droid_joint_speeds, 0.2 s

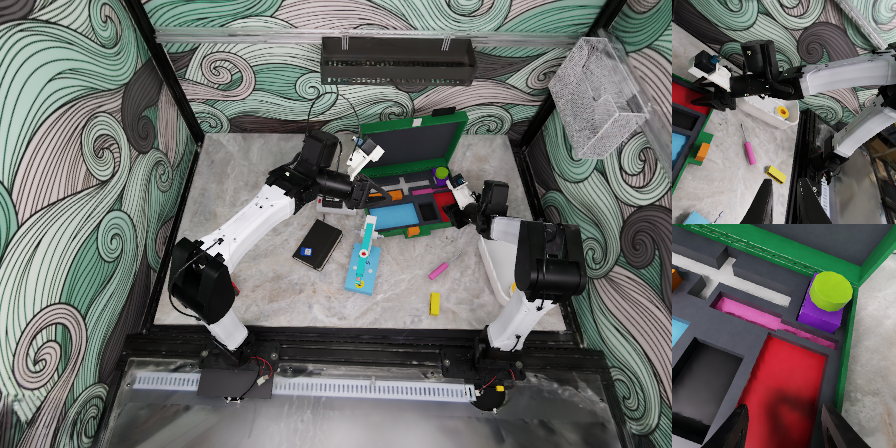R joints -4 105 51 11 -20 -30, 451 -278 50, 70 29 -65, 50 -85 16, 51. L joints -32 95 84 -24 55 -10, 297 -42 301, -2 -95 -33, -79 -18 59, 16. Camera -159 45 956, 50 3 -86, 3 -100 -1

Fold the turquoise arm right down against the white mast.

[-0.06, -0.37, -0.34, -0.20, -0.11, -0.63, 0.46, -0.03, -0.02, 0.18, -0.64, -0.06, 0.77, 1.00]
